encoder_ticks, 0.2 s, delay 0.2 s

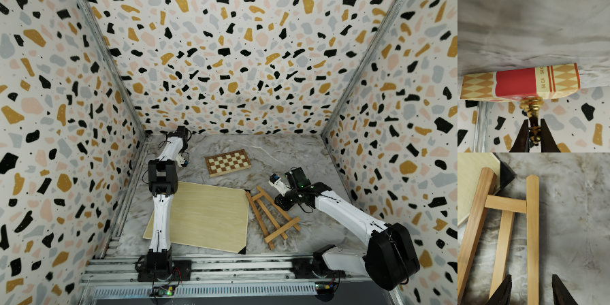R joints 22 74 46 -38 -7 -15, 259 -179 90, 32 25 -91, 62 -78 0, 42. L joints -2 149 133 -63 -45 109, 540 406 54, 16 70 -70, -96 27 5, 11. Camera -117 75 888, 63 -3 -77, -2 -100 2
2298,2894,2568,1614,1972,1878,42,2029,3746,3563,1334,1531,3292,11

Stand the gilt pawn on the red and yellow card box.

2298,2894,2568,1614,1973,1878,42,2028,3743,3552,1367,1521,3293,0
